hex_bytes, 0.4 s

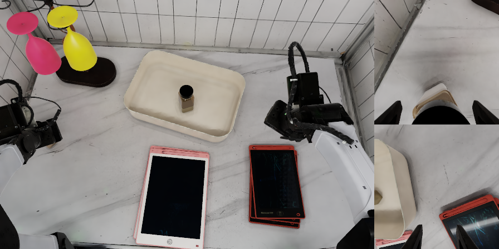R 258 723 350, -5 91 40, 84 26 -47, 40. L -434 807 351, -20 82 53, 93 0 36, 84. Camera 877, 1 90 43, 100 -1 0

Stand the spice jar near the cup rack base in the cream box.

8008008008008008009098077FF7FB80080080014C
